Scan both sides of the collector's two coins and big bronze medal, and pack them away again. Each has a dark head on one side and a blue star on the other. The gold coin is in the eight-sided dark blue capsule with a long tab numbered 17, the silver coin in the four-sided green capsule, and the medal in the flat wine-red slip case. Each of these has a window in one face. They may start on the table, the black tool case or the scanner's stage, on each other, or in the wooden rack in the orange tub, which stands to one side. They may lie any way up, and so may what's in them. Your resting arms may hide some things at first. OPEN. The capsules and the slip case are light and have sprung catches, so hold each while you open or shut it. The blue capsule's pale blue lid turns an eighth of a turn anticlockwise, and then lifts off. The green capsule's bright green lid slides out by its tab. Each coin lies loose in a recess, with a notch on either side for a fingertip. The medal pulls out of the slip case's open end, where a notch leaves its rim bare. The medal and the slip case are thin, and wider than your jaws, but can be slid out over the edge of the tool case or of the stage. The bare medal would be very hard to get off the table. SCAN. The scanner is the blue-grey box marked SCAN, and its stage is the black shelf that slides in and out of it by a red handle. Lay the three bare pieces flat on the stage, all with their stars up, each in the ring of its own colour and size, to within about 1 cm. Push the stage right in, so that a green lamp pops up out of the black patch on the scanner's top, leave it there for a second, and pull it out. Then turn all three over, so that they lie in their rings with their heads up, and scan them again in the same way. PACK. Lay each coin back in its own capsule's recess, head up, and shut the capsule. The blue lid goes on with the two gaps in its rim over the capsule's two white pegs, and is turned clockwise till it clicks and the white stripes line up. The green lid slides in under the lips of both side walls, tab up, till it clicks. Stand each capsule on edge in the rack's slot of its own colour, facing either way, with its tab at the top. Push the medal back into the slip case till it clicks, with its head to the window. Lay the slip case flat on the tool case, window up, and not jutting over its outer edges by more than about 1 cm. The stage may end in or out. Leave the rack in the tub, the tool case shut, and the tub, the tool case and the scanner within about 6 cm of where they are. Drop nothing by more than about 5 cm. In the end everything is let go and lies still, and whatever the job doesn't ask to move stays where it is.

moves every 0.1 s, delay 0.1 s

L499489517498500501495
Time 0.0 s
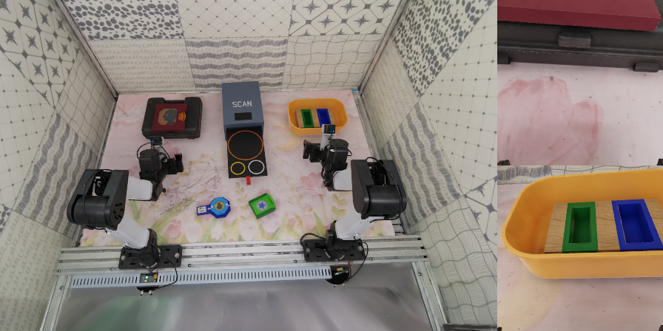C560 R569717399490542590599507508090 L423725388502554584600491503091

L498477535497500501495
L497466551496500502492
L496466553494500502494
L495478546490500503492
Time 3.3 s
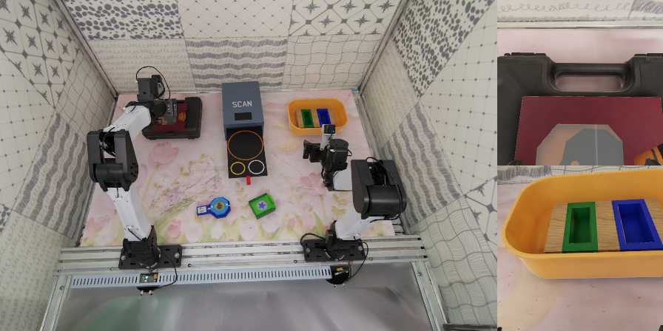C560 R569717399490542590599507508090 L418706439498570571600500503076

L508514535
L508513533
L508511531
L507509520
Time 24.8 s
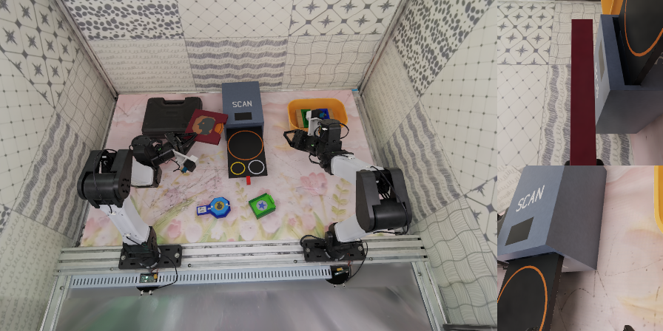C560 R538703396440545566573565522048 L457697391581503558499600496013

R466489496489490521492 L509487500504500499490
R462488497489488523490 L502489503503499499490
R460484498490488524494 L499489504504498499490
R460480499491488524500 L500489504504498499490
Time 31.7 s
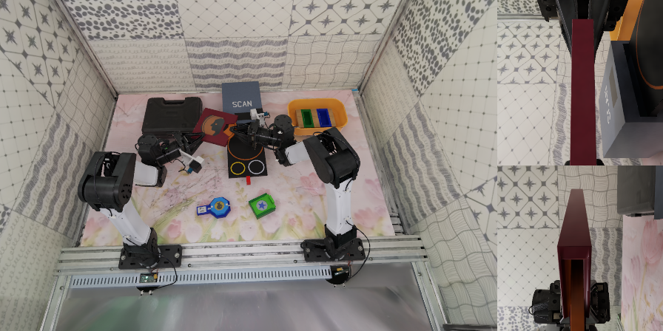C560 R490695394403501523500600499006 L461694390583501555500600499013

R547495487 L494499505501496499490
R544495485
R541496484
R536497483 L502502498
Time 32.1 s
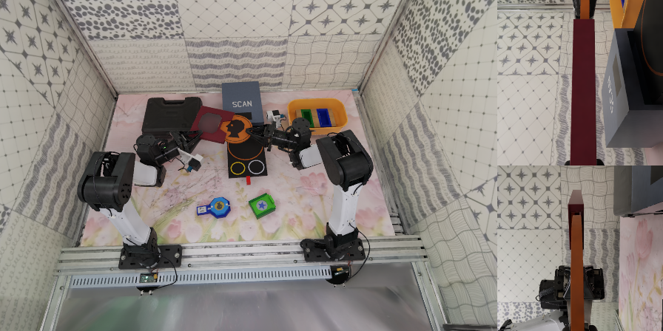C560 R504695393403500526500600500006 L460693391581499558500600501013

R528498485 L502503498
R523498486 L502503498
R520498487 L502504498
R518492488 L502508497496502501490
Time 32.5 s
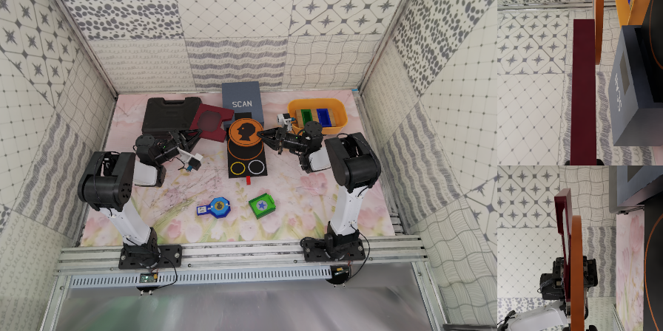C560 R511697391403501526501600497006 L460691391581497559501600504013

R516488489503499500495 L502510497495502501490
R513485490504499500495 L502510497495502501490
R511485491505499501495 L502509498495501501490
R508488492504499501495 L502507498496501501490
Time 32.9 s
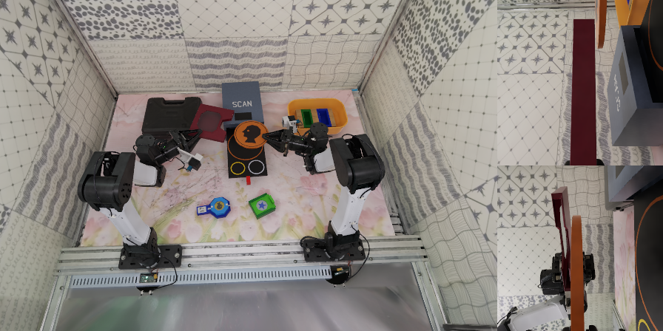C560 R515697389403502525501600497006 L460693391581498559501600502013

R506490493504499500495 L502505498
R504489494504500500495 L501502498
R501489497504500501495
R499490499504500501495 L501499498
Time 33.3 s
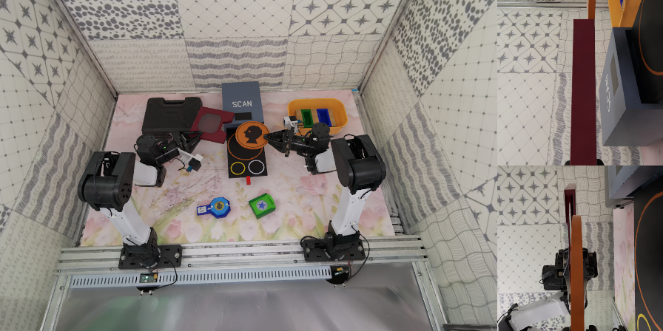C560 R516697389403502524501600497006 L460694391581501558500600498013

R498490500504500500495 L501498499
R499490501504501500495 L501497499
R501490502504501501495 L500497500
R501489502505501501495 L500497500
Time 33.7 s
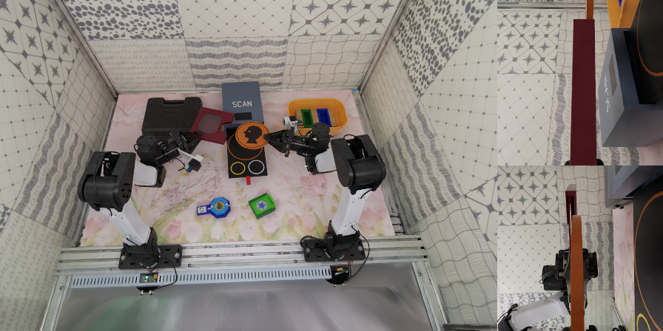C560 R516697389403502524501600496006 L460695391581501558500600498013

R501489501505501501495 L500497500
R500489502505501501495 L500497500
R501489502505501501495 L500497500
R500490501504501501495 L500497500
R500491501503501500495 L500497500
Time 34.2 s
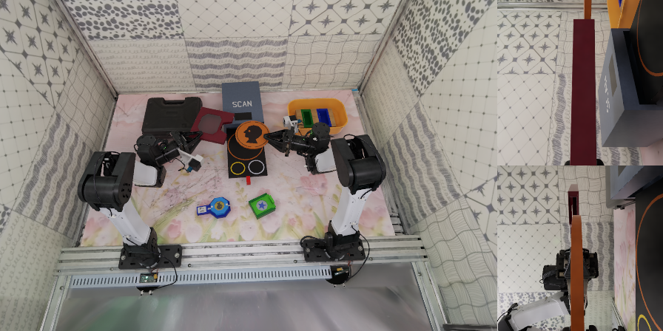C560 R515696389403501524501600498006 L460695391581501558500600498013

R501493500 L500498500
R500494500 L500497500
R500495500 L500498500
hold
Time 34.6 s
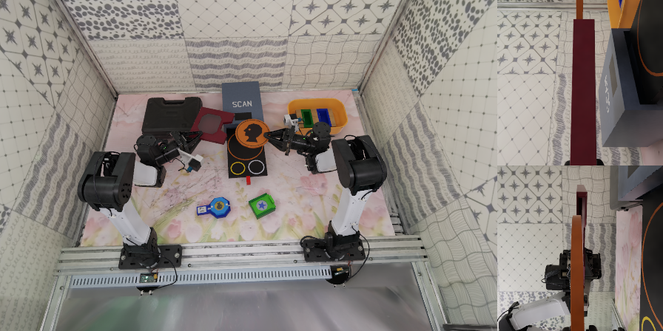C560 R516694389403500525500600501006 L460694391581501558500600499013

hold
R500502500
hold
hold
